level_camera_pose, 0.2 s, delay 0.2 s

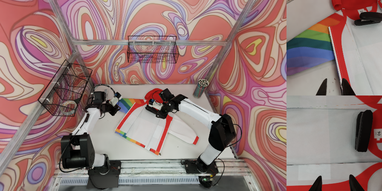R 110 733 436, -36 92 17, 48 2 88, 38. L -178 711 479, 47 72 51, 75 -1 -67, 20. Camera 878, 0 77 64, 100 0 0
R527683359464592517548502588038 L456678370547572551575499433020

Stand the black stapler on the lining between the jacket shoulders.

R529679356464591519549501587038
